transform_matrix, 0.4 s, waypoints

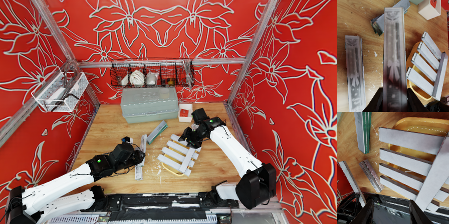R 242 -142 192, 14 50 -85, -38 -77 -51, 49. L 192 96 147, 52 -43 -74, 4 -85 53, 32. Camera -134 -63 859, 67 0 -74, -3 -100 -3
right matrix: 0.913 -0.383 0.144 0.242 -0.401 -0.768 0.500 -0.142 -0.081 -0.514 -0.854 0.192; gripper: 0.049
left matrix: 0.854 0.040 0.519 0.192 0.304 -0.849 -0.433 0.096 0.423 0.528 -0.737 0.147; gripper: 0.032

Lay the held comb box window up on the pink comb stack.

right matrix: 0.868 -0.496 0.031 0.212 -0.495 -0.859 0.133 -0.171 -0.039 -0.131 -0.991 0.160; gripper: 0.050
left matrix: 0.817 0.136 0.561 0.167 0.185 -0.982 -0.032 0.129 0.547 0.130 -0.827 0.103; gripper: 0.025
